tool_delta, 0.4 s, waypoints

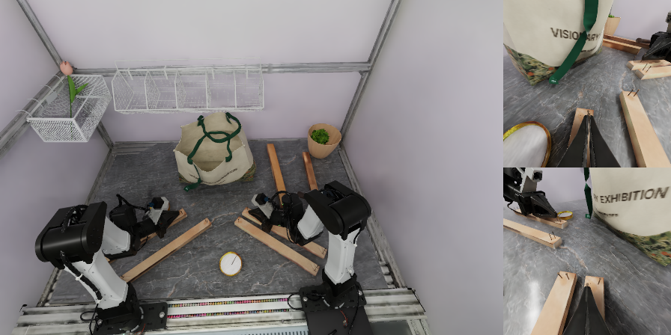R 14 809 441, -85 36 38, 41 2 91, 0. L -275 807 431, 68 34 65, 70 -5 -71, 0. Camera 855, 1 77 64, 100 -2 0

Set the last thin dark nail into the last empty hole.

R506504513499503499499 L507489512504500502499
